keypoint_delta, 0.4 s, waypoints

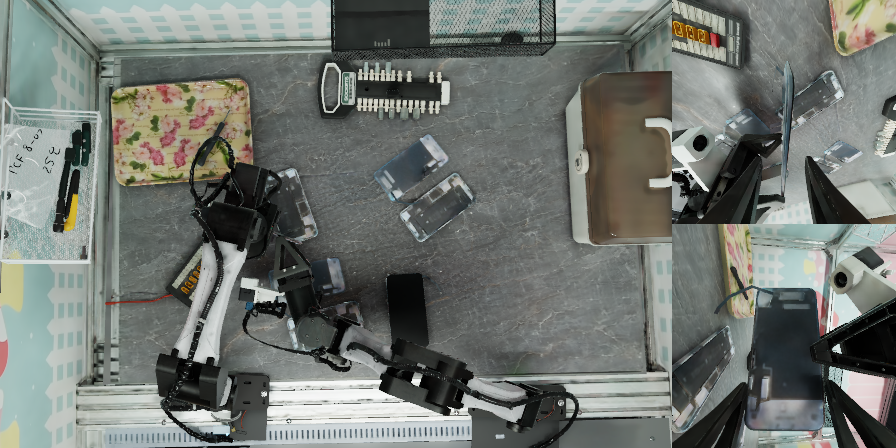R -97 1336 87, -30 -6 95, -3 -100 -7, 77. L -133 1297 111, 14 99 3, 33 -8 94, 43. Camera 1457, 0 100 9, 100 0 0

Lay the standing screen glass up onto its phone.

R500500500499460497501540503 L500500500497500496500500505
